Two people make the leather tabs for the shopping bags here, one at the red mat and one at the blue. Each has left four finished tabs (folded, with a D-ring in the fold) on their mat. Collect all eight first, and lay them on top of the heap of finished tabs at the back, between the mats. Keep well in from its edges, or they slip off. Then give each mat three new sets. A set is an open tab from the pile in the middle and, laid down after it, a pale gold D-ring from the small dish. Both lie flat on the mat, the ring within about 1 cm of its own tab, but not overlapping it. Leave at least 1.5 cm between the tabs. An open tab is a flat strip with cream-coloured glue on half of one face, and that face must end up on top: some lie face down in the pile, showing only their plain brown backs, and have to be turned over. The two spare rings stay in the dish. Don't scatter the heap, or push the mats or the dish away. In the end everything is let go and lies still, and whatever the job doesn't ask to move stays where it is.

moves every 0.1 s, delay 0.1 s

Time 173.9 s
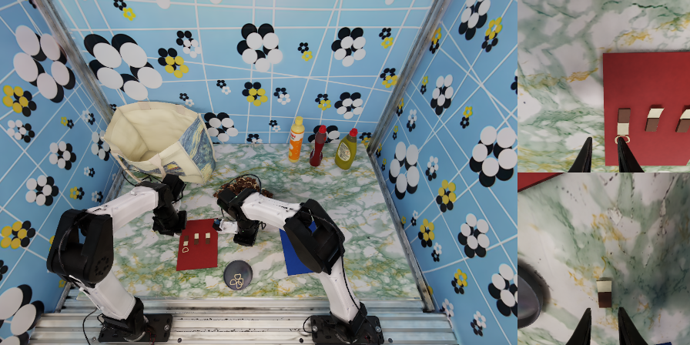C550 R487717348501600499524501597023 L423712355499600498600501507024

R502514502500496501500
R503518500499497500500
R504517499
R504514499
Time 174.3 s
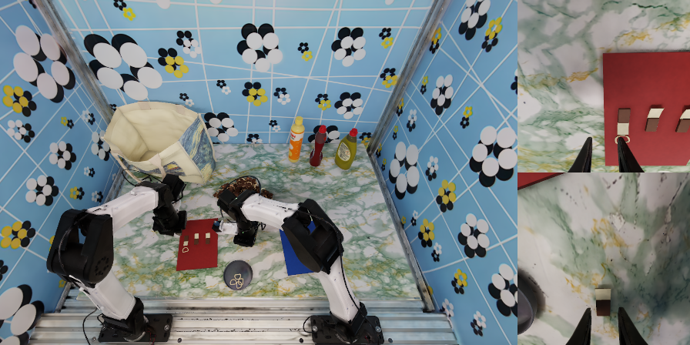C550 R487720349500600499521501598023 L423712355499600498600501507024

R503510500
R503507500
R503506499
R504506499
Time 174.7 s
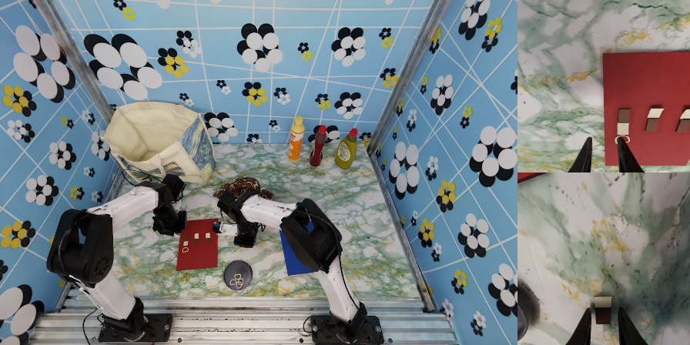C550 R486721349500600500520500598023 L423712355499600498600501507024

R504505499
R504506499
R504505499
R503503499
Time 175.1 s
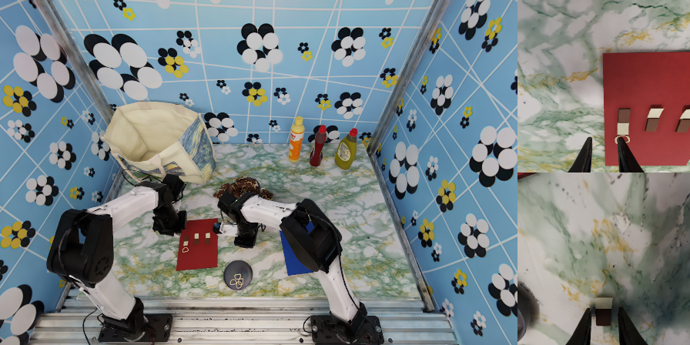C550 R487722348500600499520501598023 L423712355499600498600501507024

R502501500
hold
hold
R501501501500500500486
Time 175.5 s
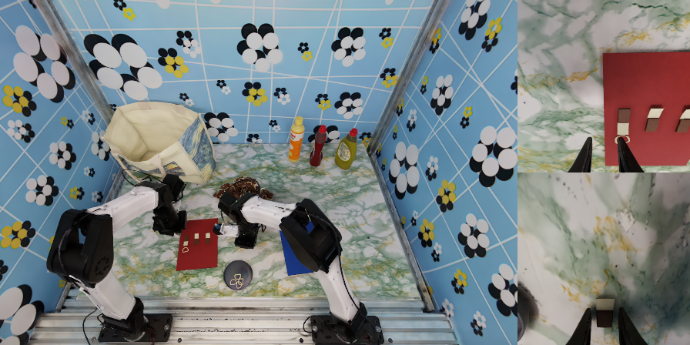C550 R487722348501600499519501598023 L423712355499600498600501507024

R501501500500500500486
R501501499500500500493
hold
R501501499
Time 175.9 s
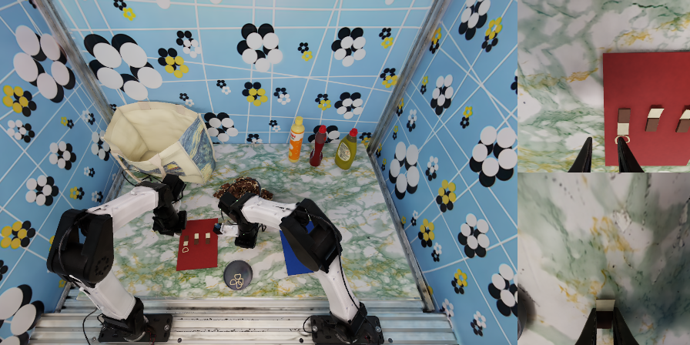C550 R487722349500600500519500598013 L423712355499600498600501507024

R501501499
R501493498499500499506
R501485498
R500478498
R499470499
R496472501
R496477501
